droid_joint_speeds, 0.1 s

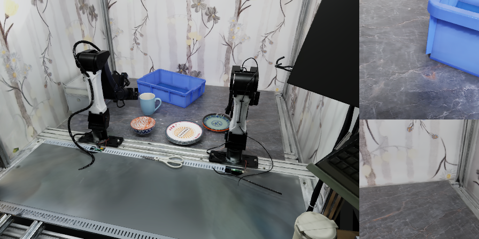R joints 0 78 11 65 10 1, 357 -333 162, 98 -17 -5, -17 -99 0, 95. L joints 2 92 21 45 -1 -6, 385 316 63, 90 3 -43, 7 -99 9, 95. Camera -883 -285 732, 83 20 -52, 23 -97 0

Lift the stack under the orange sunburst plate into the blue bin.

[0.17, -0.78, -0.22, -1.21, 0.02, -0.07, 0.11, 0.28, -0.94, 0.02, -1.48, 0.56, 0.27, 0.13]
